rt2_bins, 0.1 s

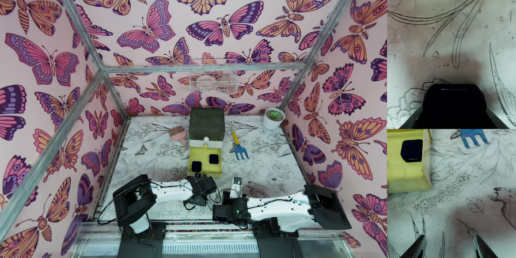R 143 -119 86, 71 -11 -70, -16 -99 -1, 57. L 137 62 15, 13 -4 -99, -17 -98 1, 58. Camera -105 61 898, 63 0 -78, -1 -100 -2

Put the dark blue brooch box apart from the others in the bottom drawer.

0 128 128 128 128 128 128 101 127 131 131 131 130 127 210
